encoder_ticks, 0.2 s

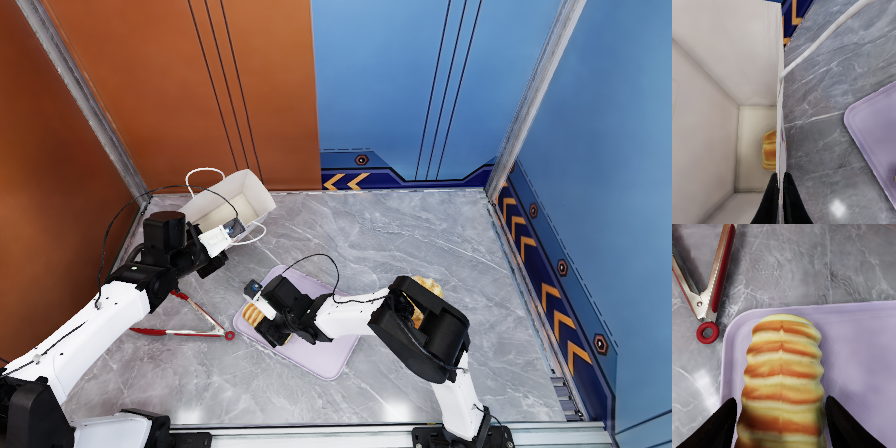R joints 57 115 65 1 -1 -1, 273 108 41, 36 56 -75, 84 -54 0, 67. L joints -12 73 53 -13 7 50, 382 198 218, 79 -30 -54, -61 -52 -60, 2. Camera -141 -59 863, 66 0 -75, -2 -100 -1
2692,3351,2790,2057,2038,2038,67,1912,2880,2651,1903,2130,2615,2

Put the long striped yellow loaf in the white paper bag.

2691,3377,2789,2077,2032,2034,57,1912,2880,2651,1903,2130,2615,0
